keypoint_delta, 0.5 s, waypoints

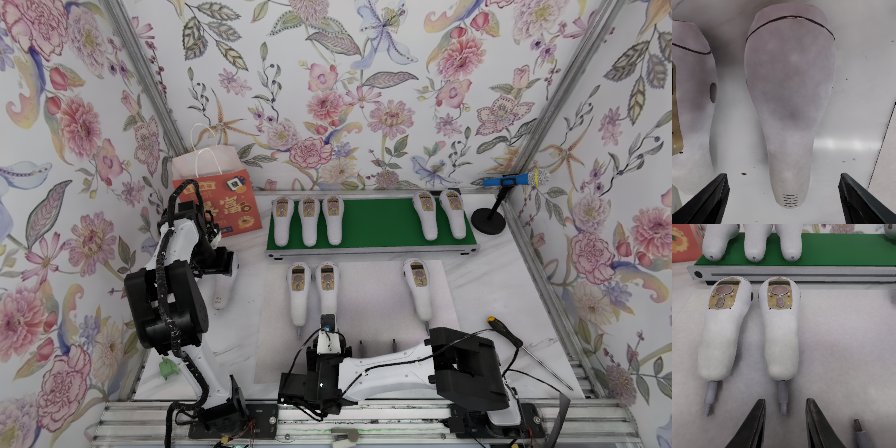R -21 794 311, 0 46 89, 100 -2 1, 29. L -347 785 483, -1 100 9, 100 0 6, 78. Camera 875, -1 76 64, 100 1 0

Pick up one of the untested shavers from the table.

R500500500496500500504500500 L507563489504500497495500495
